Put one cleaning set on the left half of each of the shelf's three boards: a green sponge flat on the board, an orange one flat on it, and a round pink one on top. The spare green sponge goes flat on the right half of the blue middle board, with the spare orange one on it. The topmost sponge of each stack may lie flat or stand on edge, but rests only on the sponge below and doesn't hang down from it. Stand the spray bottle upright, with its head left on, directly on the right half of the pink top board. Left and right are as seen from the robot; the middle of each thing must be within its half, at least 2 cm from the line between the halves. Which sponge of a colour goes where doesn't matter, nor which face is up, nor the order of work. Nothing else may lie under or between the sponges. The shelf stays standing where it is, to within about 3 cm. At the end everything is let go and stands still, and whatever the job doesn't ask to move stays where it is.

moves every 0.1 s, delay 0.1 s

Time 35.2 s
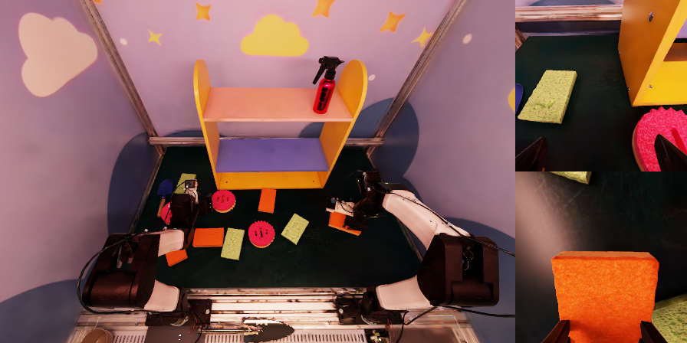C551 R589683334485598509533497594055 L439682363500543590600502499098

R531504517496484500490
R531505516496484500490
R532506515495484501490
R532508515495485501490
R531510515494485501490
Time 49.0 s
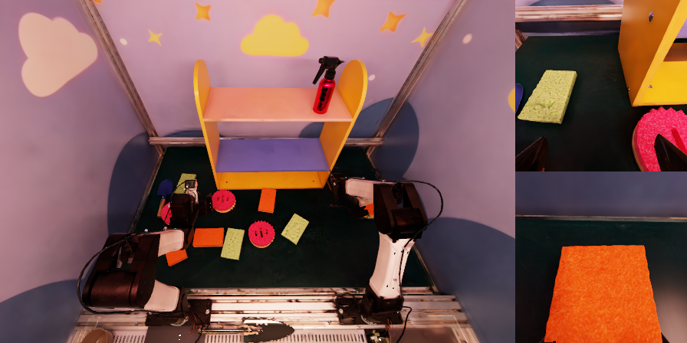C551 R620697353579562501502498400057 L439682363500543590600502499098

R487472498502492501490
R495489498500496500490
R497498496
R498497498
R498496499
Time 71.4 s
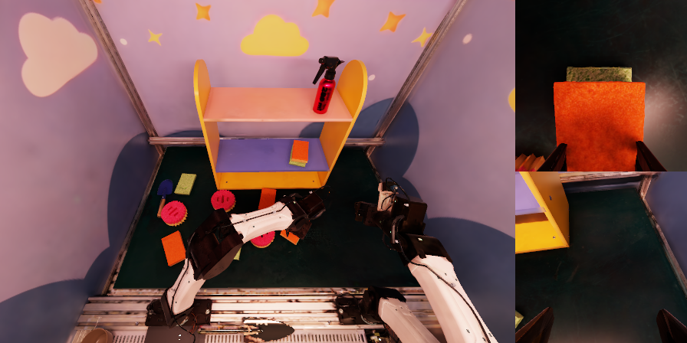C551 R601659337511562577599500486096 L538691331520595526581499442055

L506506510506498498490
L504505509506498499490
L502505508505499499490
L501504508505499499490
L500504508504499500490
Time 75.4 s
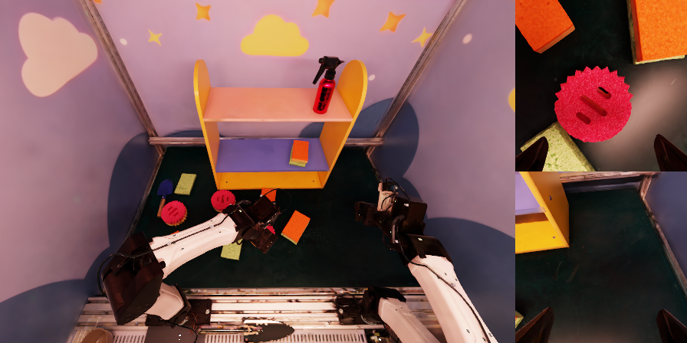C551 R601659337511562577599500486096 L502682321522594527573503431097

L498499500501504495500
L500498499501504495500
L499498499501504495500
L499499499501504495500
L498499499501504496500
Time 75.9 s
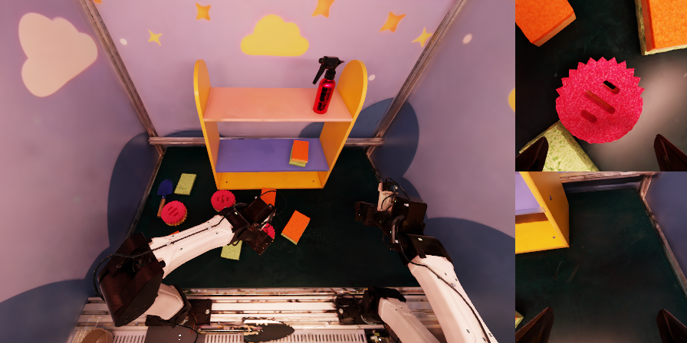C551 R601659337511562577599500486096 L499685321523594526571503430097

L501496499501503496500
L503494499501503496500
L504492499501502495500
L503493499500502496500
L503493498500502496500
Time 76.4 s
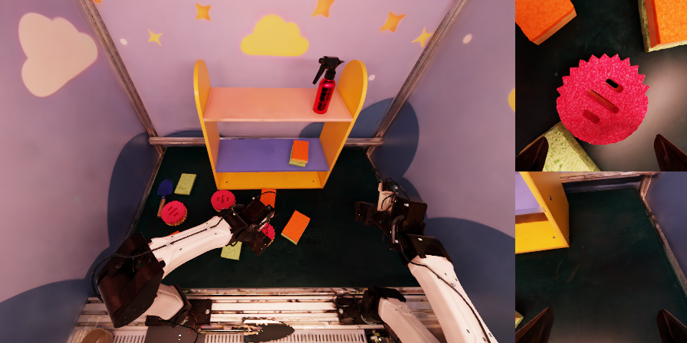C551 R601659337511562577599500486096 L499686321523594527570503429097

L502493498500502496500
L502494499500502497500
L502496499
hold
hold
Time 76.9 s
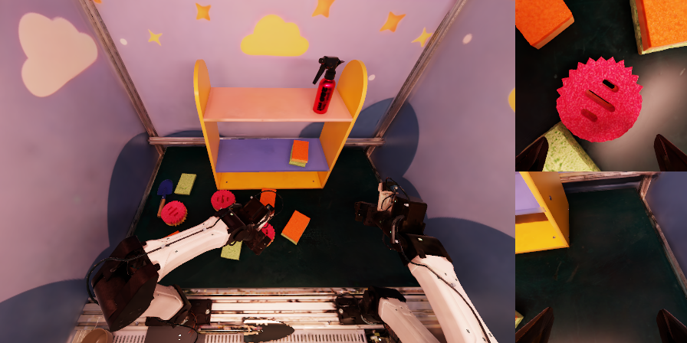C551 R601659337511562577599500486096 L499685321527593526569501428097

hold
hold
L503511504
L505520506
L506527508
L505529507
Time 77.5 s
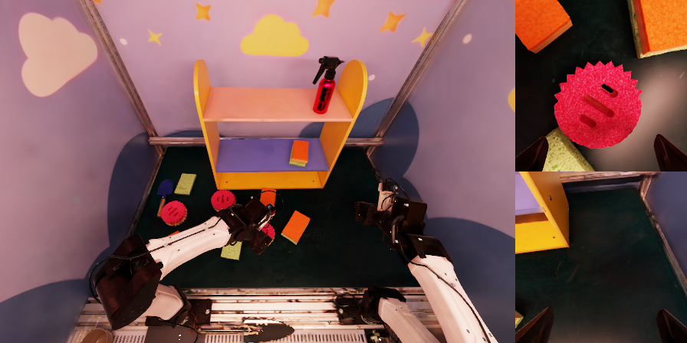C551 R601659337511562577599500486096 L500687322527592526569500427097

L505523507
L505517507
L504515506
L503514504
L502515503
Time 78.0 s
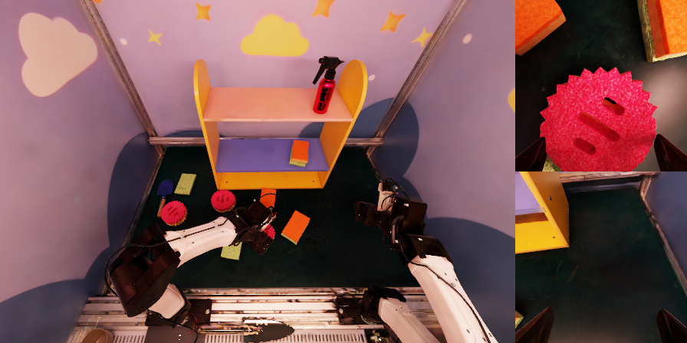C551 R601659337511562577599500486096 L502693324527592526569500427097

L502515503
L501515502
L501514502
L500511501
L499509500
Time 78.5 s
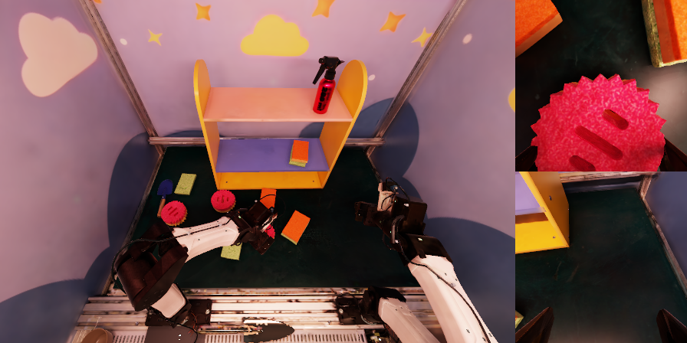C551 R601659337511562577599500486096 L503696325528592527569500427097

L498508499
L498508499
L498508499
L498507499
L498507499
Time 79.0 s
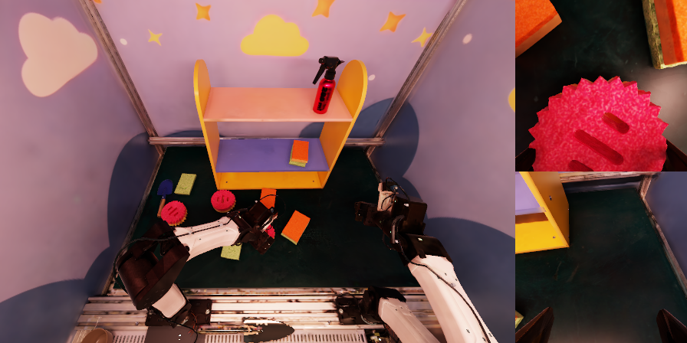C551 R601659337511562577599500486096 L503697325528592527569500427097

L498504499
L499502500
hold
hold
L500500500500499500460
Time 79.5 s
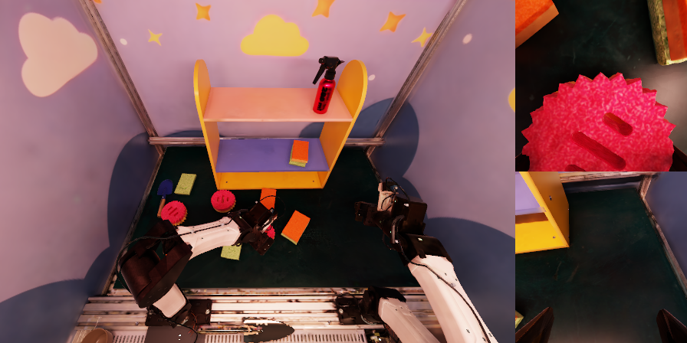C551 R601659337511562577599500486096 L503698325527593526569500427097

L500500500500499500460
L500500500500499500460
L500500500500499500460
L500500500500500500460
L500491500
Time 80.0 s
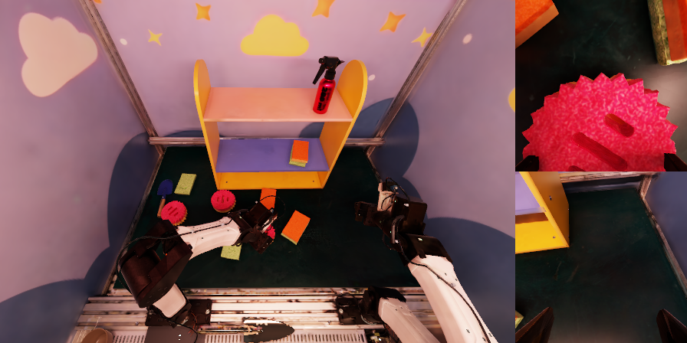C551 R601659337511562577599500486096 L503698325527593526569500427084

L500482500
L501469500
L502456501
L503460502
L501472500
L497487497
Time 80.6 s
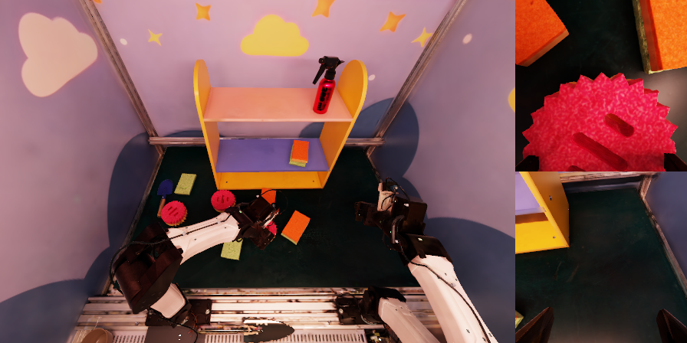C551 R601659337511562577599500486096 L504690326527593526569500427084

L497492497
L499491498
L500490500
L501490501
L502490502
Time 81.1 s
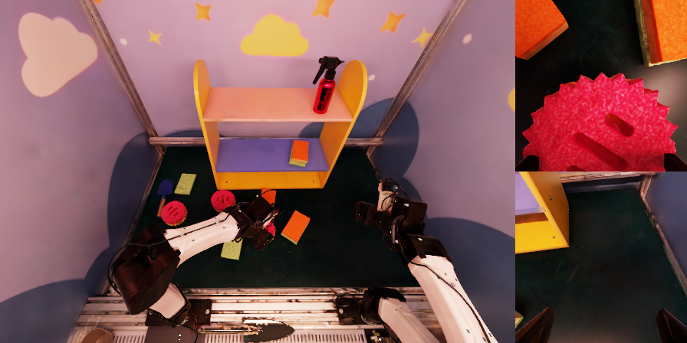C551 R601659337511562577599500486096 L503690324525594525569500427084

L502492502
L501496501
hold
hold
hold
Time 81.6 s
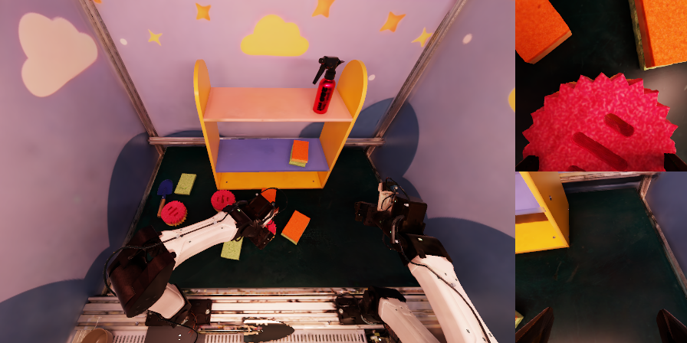C551 R601659337511562577599500486096 L503687325527593526569500427084

L509483503500503499490
L518466505500504499490
L531465508501506499490
L537479506499507501490
L538501499496508505490
L525513495494506507490
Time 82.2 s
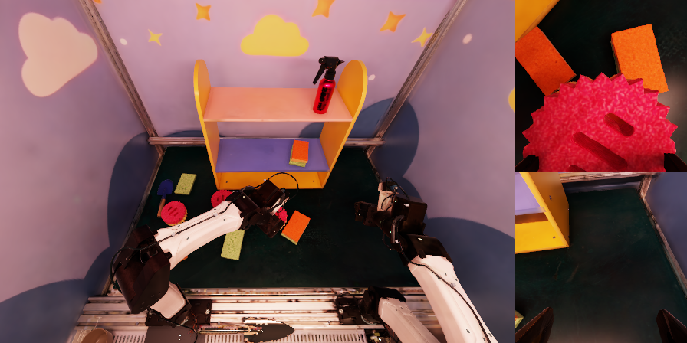C551 R601659337511562577599500486096 L514672331533590530566500425084

L526514497496505505490
L531512500497505504490
L541511504498505503490
L534513502498504503490
L526521500498503503490
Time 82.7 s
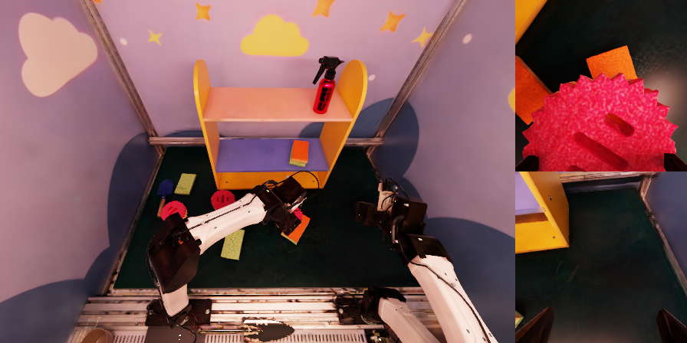C551 R601659337511562577599500486096 L528673332532591525560500420084

L518525499497502503490
L519527500498502503490
L519526500498502502490
L518522500
L515516501
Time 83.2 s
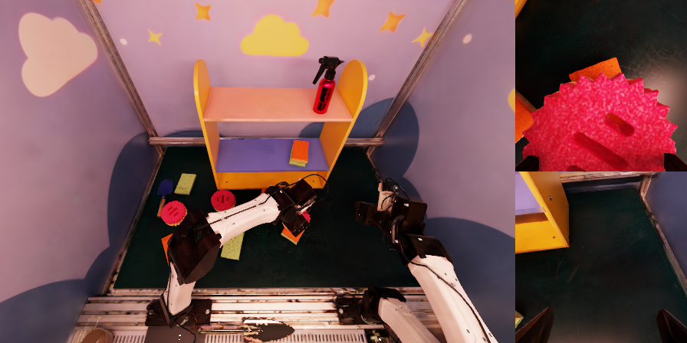C551 R601659337511562577599500486096 L535679332530593522558500418084

L512515502
L510516501
L509518500
L508521500
L507523499
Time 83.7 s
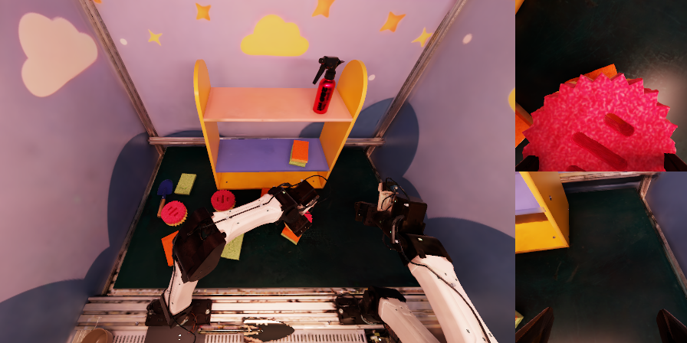C551 R601659337511562577599500486096 L537680333532592522558500418084

L505525498
L503524497
L502522496
L502521495
L502520495
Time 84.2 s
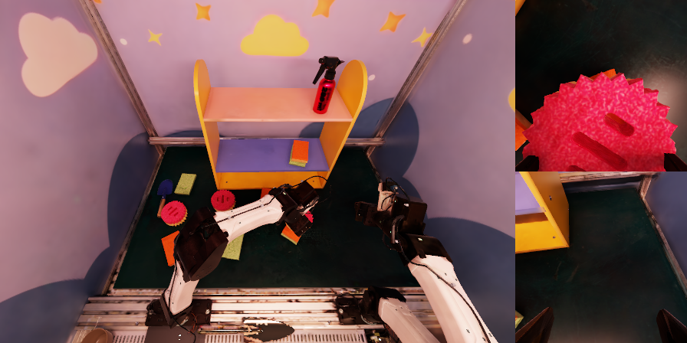C551 R601659337511562577599500486096 L538682334533592523558500418084

L502520495
L501520495498501502490
L500518496
L500511498
L501502500
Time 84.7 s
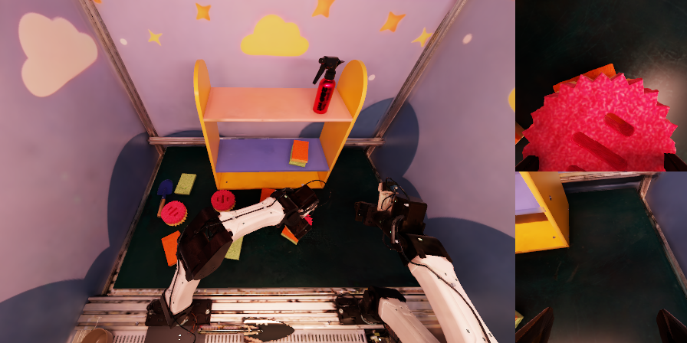C551 R601659337511562577599500486096 L538687333531593521557500418084

L502498501
L501498500
hold
hold
hold
L499499500500500500514
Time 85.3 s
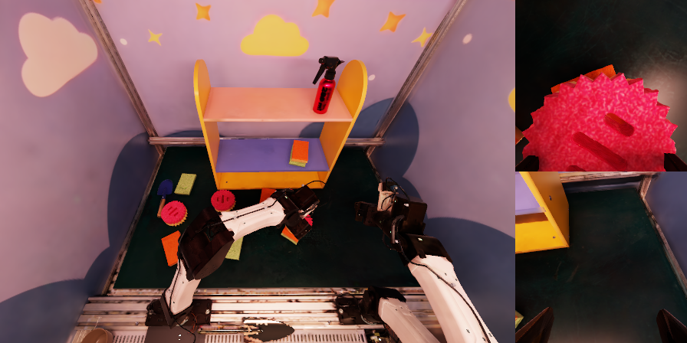C551 R601659337511562577599500486096 L538687333531593522557500418084

L499499500500500500514
L499499500500500500512
hold
hold
hold
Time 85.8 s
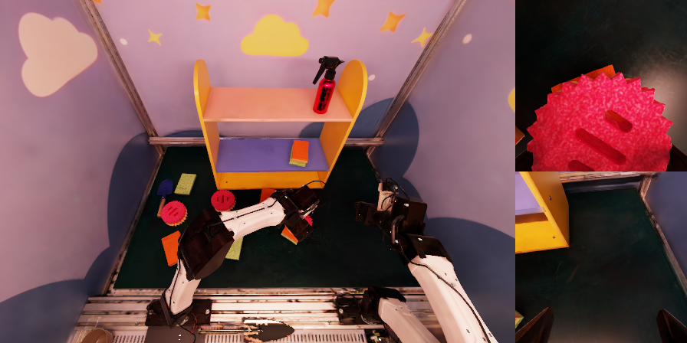C551 R601659337511562577599500486096 L538687333531593522557500418097

L494485496
L489472493501500500500
L481456486504498495500
L475443481508496489500
L477453479512494484500
L487467486515491480500
L496488492517489479500
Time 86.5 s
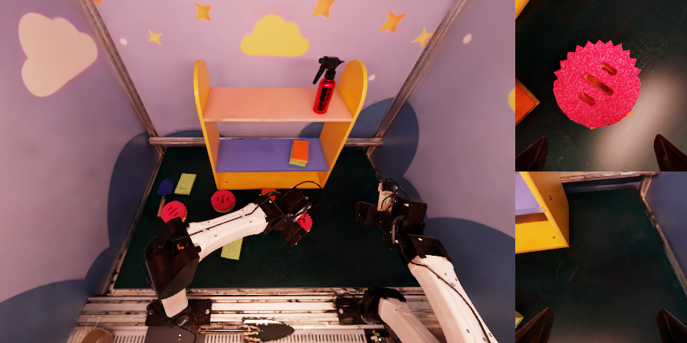C551 R601659337511562577599500486096 L529675325538588527559500419097

L501498497518487478500
L505499500520486477500
L509493502522485474500
L512489504524484473496
L512488505524484472500
